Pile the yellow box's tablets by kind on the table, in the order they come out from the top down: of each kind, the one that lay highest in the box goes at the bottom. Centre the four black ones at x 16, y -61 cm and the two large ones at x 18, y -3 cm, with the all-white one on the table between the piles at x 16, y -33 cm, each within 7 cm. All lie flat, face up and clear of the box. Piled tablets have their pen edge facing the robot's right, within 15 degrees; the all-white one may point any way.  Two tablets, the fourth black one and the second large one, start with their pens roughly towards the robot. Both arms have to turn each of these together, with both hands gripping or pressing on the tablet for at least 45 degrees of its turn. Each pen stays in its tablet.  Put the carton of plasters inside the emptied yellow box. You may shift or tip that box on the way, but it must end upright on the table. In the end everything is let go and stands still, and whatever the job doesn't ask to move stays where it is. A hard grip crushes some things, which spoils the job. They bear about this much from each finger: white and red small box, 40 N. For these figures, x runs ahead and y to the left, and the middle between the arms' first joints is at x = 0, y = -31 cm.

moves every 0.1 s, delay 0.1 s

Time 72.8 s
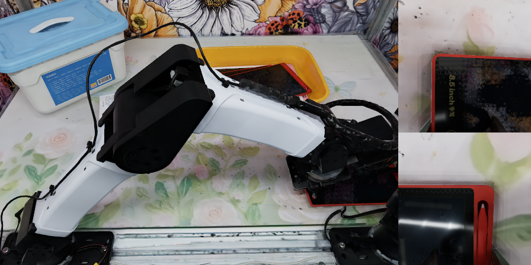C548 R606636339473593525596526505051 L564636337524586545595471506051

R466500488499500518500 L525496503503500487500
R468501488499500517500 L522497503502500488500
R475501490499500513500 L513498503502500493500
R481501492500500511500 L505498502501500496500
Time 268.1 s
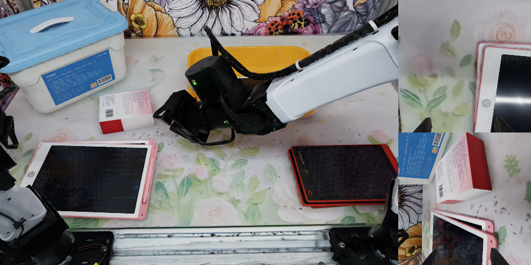C548 R485613362430556544563578501050 L404615343497596528600502503060

R551486525499504485500 L524486523500494501500
R538488520500503489500 L511488519502493504500
R537482520502503490500 L508485523504492505500
R537477521503502491500 L510485528504492505500
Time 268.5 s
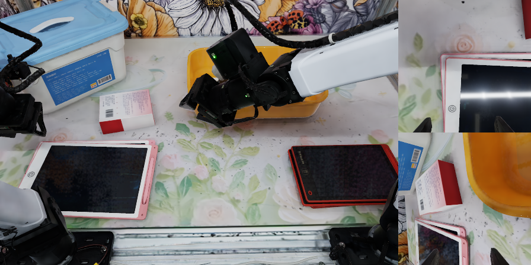C548 R498615367440568541573568494050 L415615347501597525600499502060

R543474526503503491500 L517483535506494506500
R536474524504503493500 L510485531505493505500
R537477522504502492500 L508489532506492505500
R539481520503501490500 L510489536506492505500
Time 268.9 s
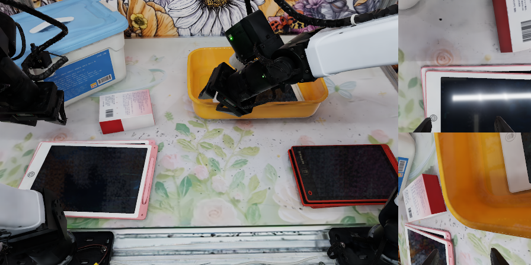C548 R509613372446574539578562489050 L424612354501597525600498502060

R545481524502502489500 L516489541507494505500
R537479522504502491500 L511489537508494505500
R537481520504501490500 L509489538509493505500
R540484520503501489500 L512490540509493505500
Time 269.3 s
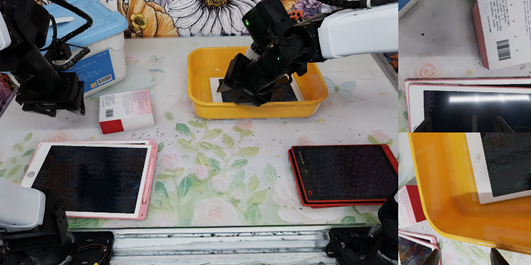C548 R520613376453581536582555486050 L433612361501597525600499502060

R547486524502502488500 L519491546509495505500
R540487522503502489500 L513491541510495504500
R540492519502501488500 L513491541510494504500
R541496519500500487500 L515490542510494504500
